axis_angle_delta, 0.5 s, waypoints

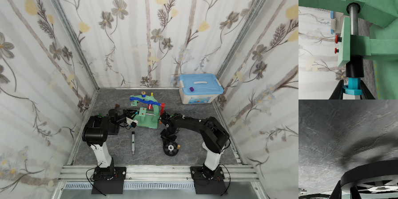R 175 -54 34, -34 23 -91, -58 -82 1, 13. L 389 165 109, 57 -81 -16, -22 4 -98, 24. Camera -126 60 897, 63 0 -78, 0 -100 0

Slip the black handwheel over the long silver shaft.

right position: 1.2 -0.4 3.9; rotation: 0.02 -0.69 0.72 20.6; gripper: 0.0
left position: -0.4 -0.6 0.0; rotation: -0.01 0.02 -1.00 1.5; gripper: 1.1
